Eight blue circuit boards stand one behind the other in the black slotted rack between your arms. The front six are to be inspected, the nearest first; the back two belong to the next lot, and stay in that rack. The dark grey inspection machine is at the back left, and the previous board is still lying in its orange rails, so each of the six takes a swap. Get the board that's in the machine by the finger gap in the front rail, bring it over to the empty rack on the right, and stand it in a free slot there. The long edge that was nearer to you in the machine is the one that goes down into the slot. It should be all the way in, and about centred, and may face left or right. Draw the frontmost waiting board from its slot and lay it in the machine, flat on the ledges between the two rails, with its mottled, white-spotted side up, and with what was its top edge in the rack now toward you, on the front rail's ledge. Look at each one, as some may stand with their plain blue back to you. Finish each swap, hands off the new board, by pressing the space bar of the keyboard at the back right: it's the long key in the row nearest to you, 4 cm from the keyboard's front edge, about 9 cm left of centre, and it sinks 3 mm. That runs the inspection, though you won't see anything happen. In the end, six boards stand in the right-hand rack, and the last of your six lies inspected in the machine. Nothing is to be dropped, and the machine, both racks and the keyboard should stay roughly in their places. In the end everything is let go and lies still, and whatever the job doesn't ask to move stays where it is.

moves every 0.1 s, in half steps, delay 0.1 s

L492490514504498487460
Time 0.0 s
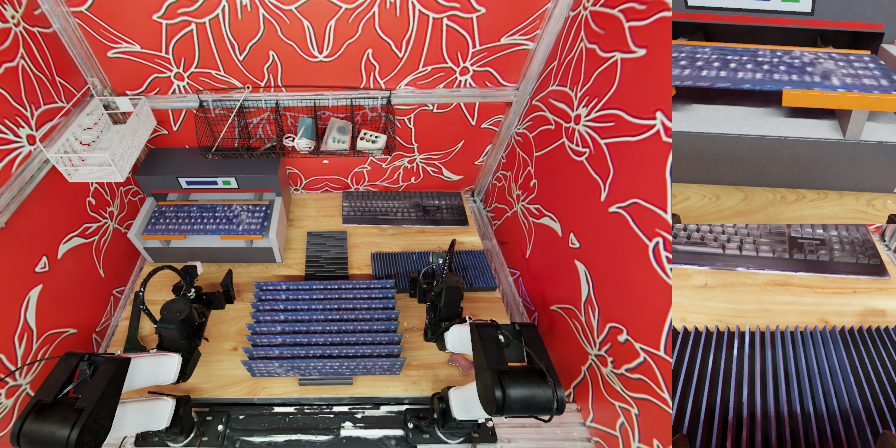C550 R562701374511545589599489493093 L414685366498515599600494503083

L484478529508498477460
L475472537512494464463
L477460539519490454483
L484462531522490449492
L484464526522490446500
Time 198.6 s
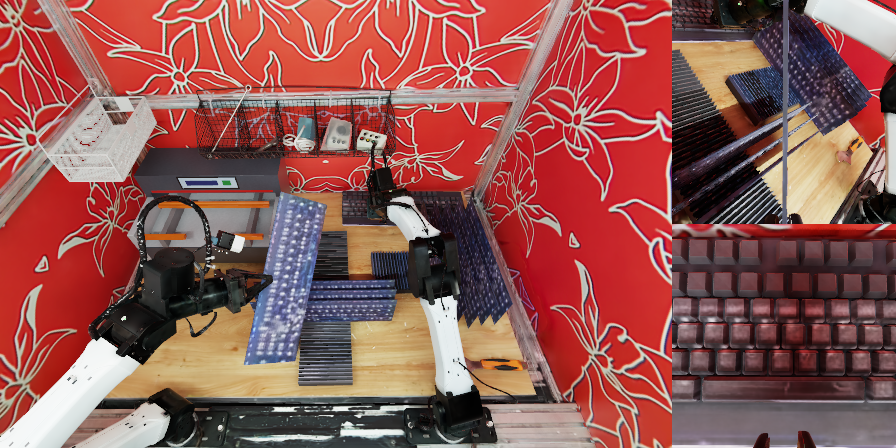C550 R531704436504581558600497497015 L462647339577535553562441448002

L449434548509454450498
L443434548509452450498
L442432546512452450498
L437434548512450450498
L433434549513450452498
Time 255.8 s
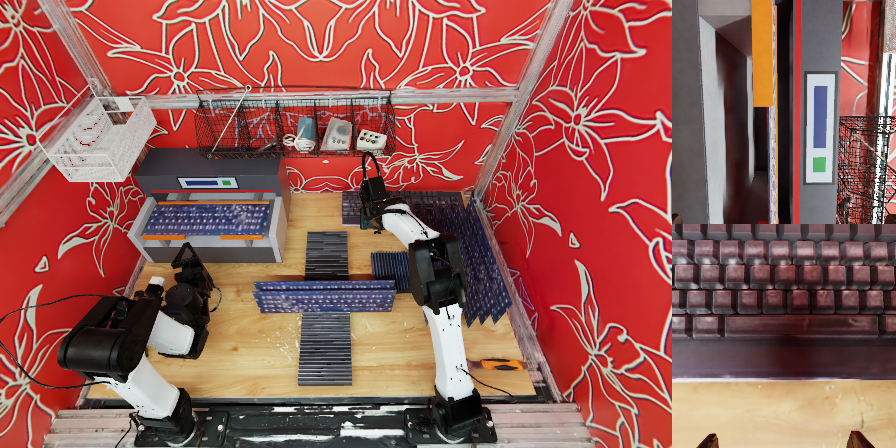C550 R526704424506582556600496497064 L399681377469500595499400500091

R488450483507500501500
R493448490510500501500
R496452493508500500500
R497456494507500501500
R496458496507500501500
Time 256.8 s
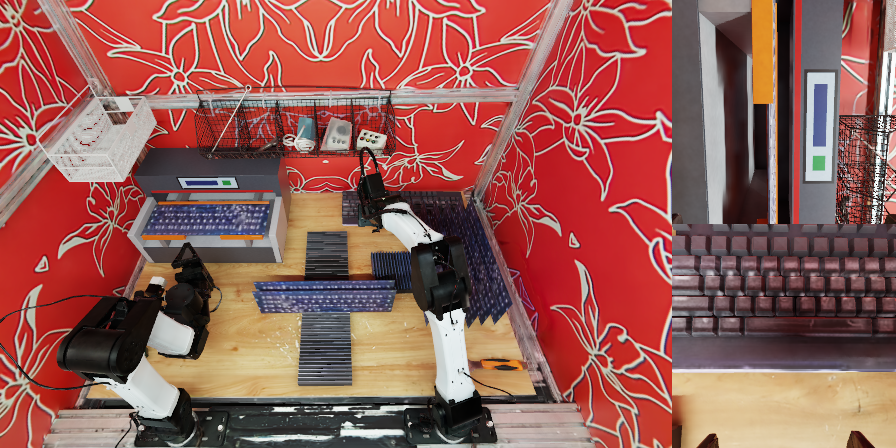C550 R525696423505580560600497497064 L399681377469500595499400499091

R501512499
R501508501
R501508501
R501506501
R500506500
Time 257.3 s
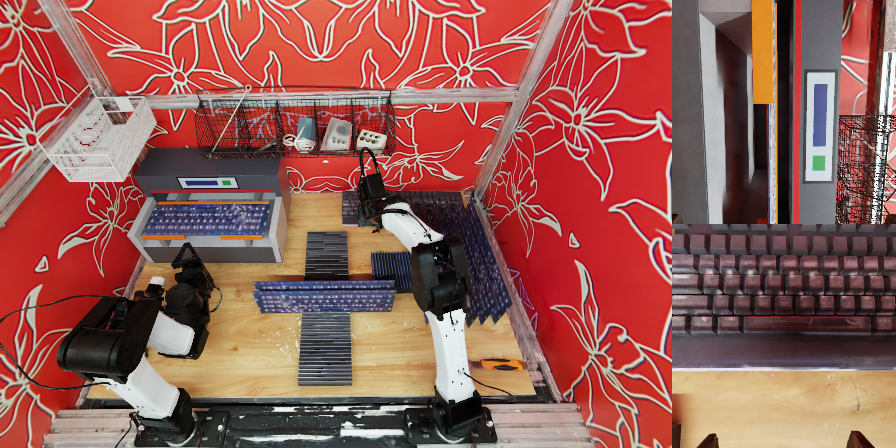C550 R525696423505580560600496497064 L399681377469500595499400499091

R501506501
R500506500
R500506500
R500506500
R500506500
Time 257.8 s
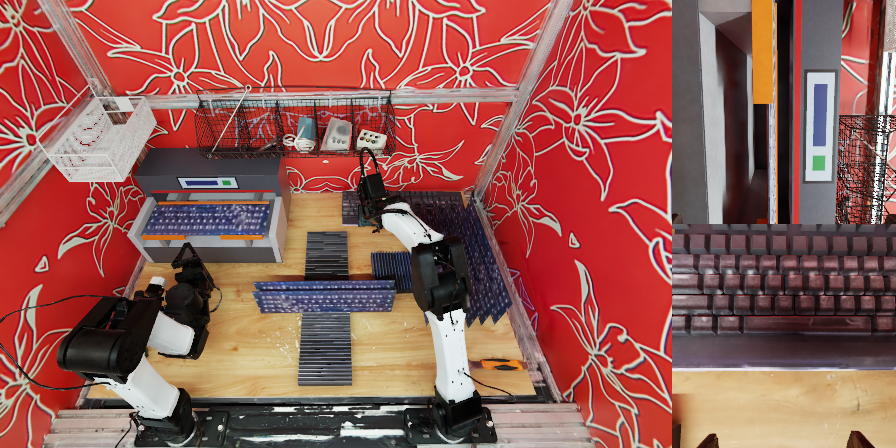C550 R525696423505580560600496497064 L399681377469500595499400499091

R500506500
R501506501
R501506501
R500506500
R500506500
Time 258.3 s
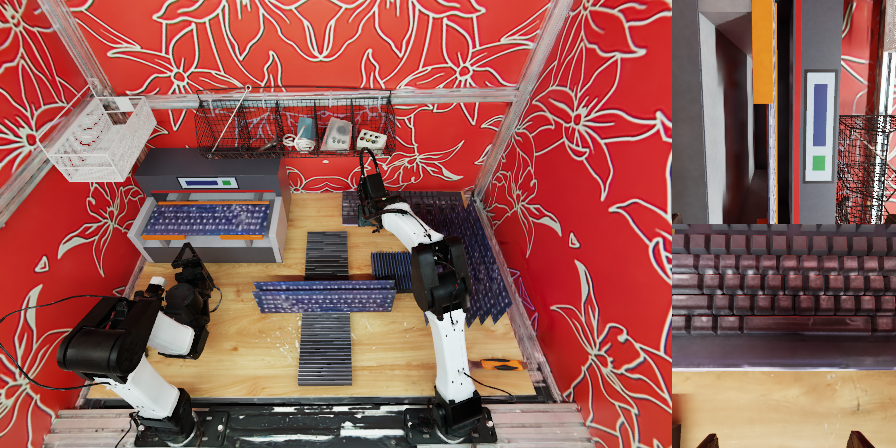C550 R525696423505580560600496497064 L399681377469500595499400499091

R500506500
R500506500
R501504501
R500504500
done
